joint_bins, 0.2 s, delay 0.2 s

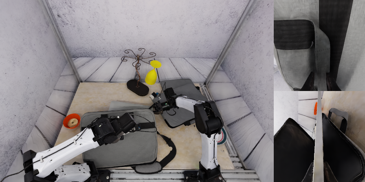R joints 18 122 83 -32 -75 8, 357 -18 129, -22 94 -24, 26 -18 -95, 13. L joints -58 65 66 -69 -33 34, 205 159 228, 63 4 -78, -77 -8 -63, 18. Camera -128 63 876, 66 0 -75, 0 -100 1

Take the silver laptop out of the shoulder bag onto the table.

128 128 128 126 128 127 0 128 128 128 128 128 128 7
